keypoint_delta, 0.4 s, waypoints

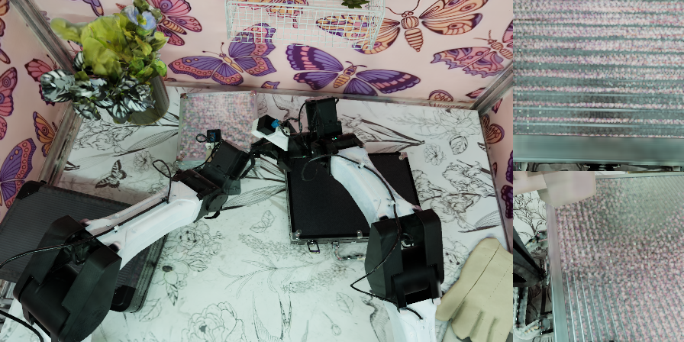R -7 697 385, -88 43 17, 16 -7 98, 8. L -97 744 336, -5 82 57, 100 2 6, 5. Camera 775, -1 91 42, 100 1 0

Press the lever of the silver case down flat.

R501523495505510501504514493 L500505504496500500505500501
